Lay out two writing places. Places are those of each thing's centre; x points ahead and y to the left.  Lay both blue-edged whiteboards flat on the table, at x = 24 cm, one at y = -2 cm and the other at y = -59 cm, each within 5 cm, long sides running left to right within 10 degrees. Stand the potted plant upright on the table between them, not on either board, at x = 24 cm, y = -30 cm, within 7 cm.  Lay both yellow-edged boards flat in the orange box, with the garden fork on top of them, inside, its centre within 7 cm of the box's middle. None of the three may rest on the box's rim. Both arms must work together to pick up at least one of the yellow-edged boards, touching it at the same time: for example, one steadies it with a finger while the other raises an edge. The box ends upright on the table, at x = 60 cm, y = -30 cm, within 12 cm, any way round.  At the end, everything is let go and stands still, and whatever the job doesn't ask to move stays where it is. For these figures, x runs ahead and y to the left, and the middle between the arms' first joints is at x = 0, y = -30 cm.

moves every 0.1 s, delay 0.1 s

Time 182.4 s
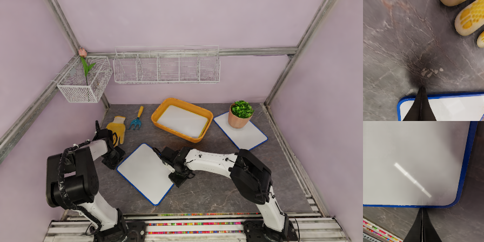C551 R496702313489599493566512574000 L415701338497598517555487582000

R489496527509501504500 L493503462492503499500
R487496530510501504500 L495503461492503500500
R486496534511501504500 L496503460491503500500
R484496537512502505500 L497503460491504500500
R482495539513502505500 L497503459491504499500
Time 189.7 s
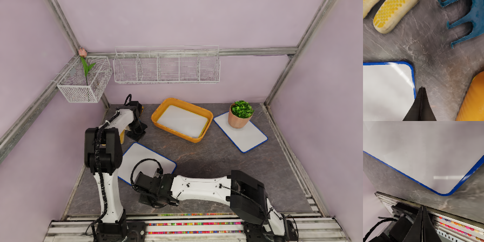C551 R461692290455589501588545484000 L441692371500600509549492587000

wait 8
R499509501 L500509499
R496515502498500499500 L500515497500499499500
R496518502 L500519495
R496523502 L500521494
R498527501 L501520496
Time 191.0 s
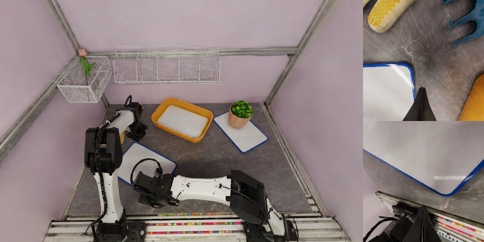C551 R460692290454589501588546485000 L441695370500600509549492587000

R499529500 L501518498
R500526500 L500517497
R502528500498500497500 L500516496
R504530500498500497500 L500516496
R505532499498500496500 L500516496
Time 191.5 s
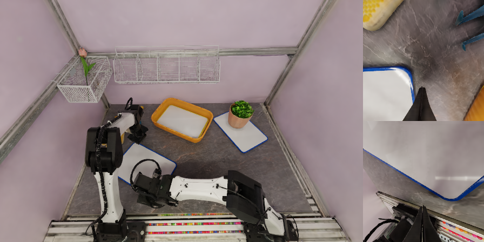C551 R458694290452588501587548485000 L441698371500599510549491587000

R506532499498500496500 L500516495
R506531499498500496500 L500515494
R506528499498500496500 L500512494
R506526499498500495500 L500510494
R506525499498500495500 L500509494
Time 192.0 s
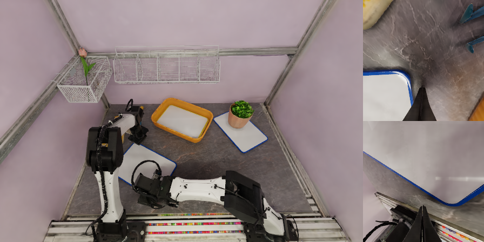C551 R458696290451587501586548485000 L441700371501599510549491586000

R506524499498500495500 L500509494
R506524500498500495500 L500507495
R506523500498500495500 L501504497
R505520499498500496500 L501503498
R504512499 L501503498
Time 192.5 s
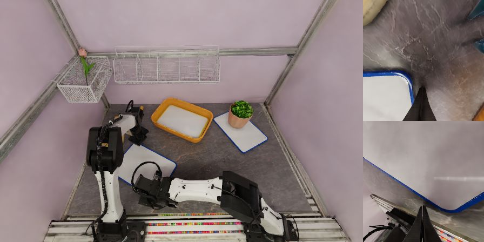C551 R459701290455589500588545485000 L441702370500600509549492587000

R502503500 L501503498
R502503500 L501503498
R502503500 L501503498
R502503500 L501503498
R502503500 L501503498
R503503500 L500503498
R503503500 L500503498
R503503500 L501503498
R503503500 L501503498
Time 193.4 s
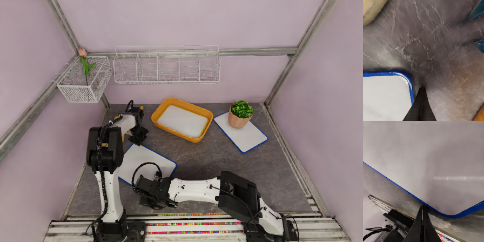C551 R459701290454589499588545485000 L441702370500600509549492587000

R503503500 L501503498
R503503499 L501503498
R503503501 L500503495
R504503502 L500503493
R505503503 L499503489
R505504504 L498504486
R505504504 L496504483
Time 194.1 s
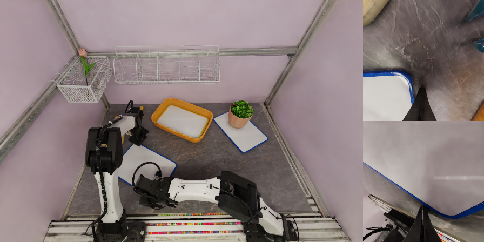C551 R459701290454589498588546485000 L441701370501599513549489587000

R506505505 L495504480496500500500
R506505505 L491504477495500500500
R505504505 L487504474493500500500
R505505505 L484504470492500501500
R506505505501501497500 L481504469491501502500
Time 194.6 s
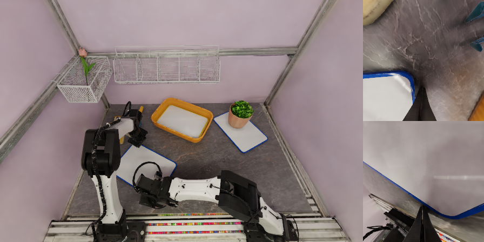C551 R459701290453588497587546485000 L440701369503598517548484586000

R506505505501501497500 L480504468491501502500
R506505505501501497500 L479504468491501503500
R505504505501501498500 L478504467491501503500
R505505504501501498500 L478504466491501504500
R505504504501502498500 L478504466491501504500
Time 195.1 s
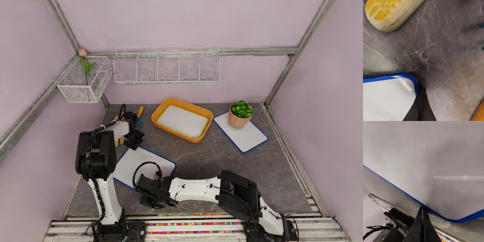C551 R459701290453588497588546485000 L436701364504598518548483586000

R505504504501502498500 L478504466491501505500
R505504504501502498500 L478504466491500505500
R505504504501502498500 L477504466491500505500
R505504504501502497500 L477504464490500505500
R505504504501502497500 L478505463490501505500
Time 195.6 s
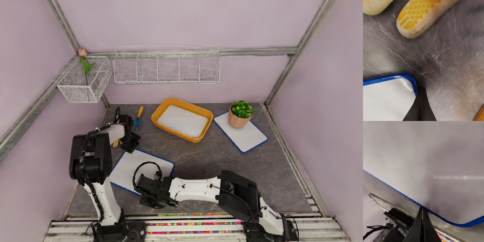C551 R459701290453588497587546485000 L432701360504598519548482586000

R505504505501502497500 L479505462490501505500
R505504504501502498500 L480504462489501506500
R504504504 L480505461489501505500
R504504504 L481505460489501505500
R504504504 L482505459489500505500
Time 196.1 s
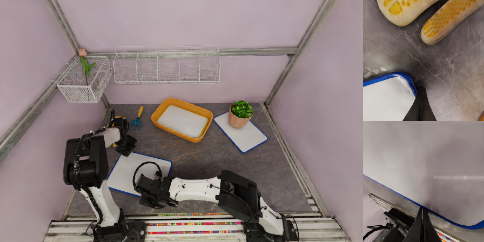C551 R459701290453588497587546485000 L428701356503598520548481586000

R504504504501502498500 L484505461488500505500
R505504504501502498500 L486505463488501504500
R504504504501502498500 L487505464488501504500
R504504504501502498500 L487505462488501504500
R504504505 L488505462488500504500
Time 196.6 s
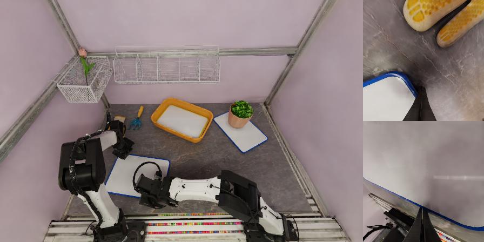C551 R459701290453588497587546485000 L425701352502598520548481586000

R504503505 L490505463488500503500
R504503505 L491505466488500503500
R503503505 L493505467487501503500
R503503505 L494505468487501503500
R504503505 L494505469487501502500
